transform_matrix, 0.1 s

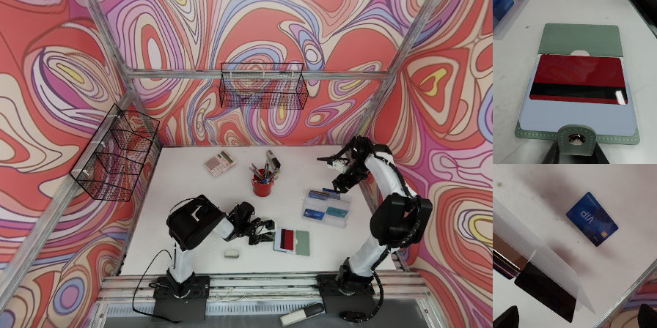R 345 -357 164, 11 -3 -99, 56 -83 9, 89. L 184 -41 13, -10 -85 -51, -99 11 2, 21. Camera -124 74 888, 63 -1 -77, -2 -100 1
right matrix: 0.824 0.557 0.106 0.345 0.563 -0.826 -0.033 -0.357 0.069 0.087 -0.994 0.164; gripper: 0.089
left matrix: -0.036 -0.994 -0.102 0.184 -0.509 0.106 -0.854 -0.041 0.860 0.021 -0.510 0.013; gripper: 0.021

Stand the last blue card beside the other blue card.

right matrix: 0.945 0.316 0.086 0.370 0.320 -0.947 -0.036 -0.369 0.070 0.061 -0.996 0.160; gripper: 0.090
left matrix: -0.034 -0.994 -0.101 0.184 -0.509 0.104 -0.855 -0.041 0.860 0.023 -0.509 0.013; gripper: 0.014
